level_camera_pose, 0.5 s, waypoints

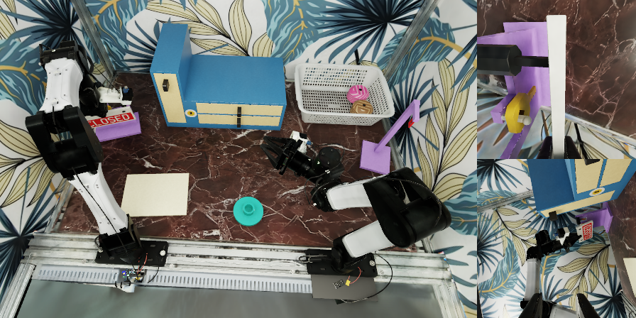R 95 660 455, -83 -5 56, -18 97 -18, 26. L -422 691 585, -7 98 17, 28 18 -94, 7. Camera 848, 2 86 52, 100 -2 0
R524665364417495556482597482026 L395673396493598517528518406007

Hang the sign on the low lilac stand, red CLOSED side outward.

R524665364417495556481597482026 L394673398493598520528521406000
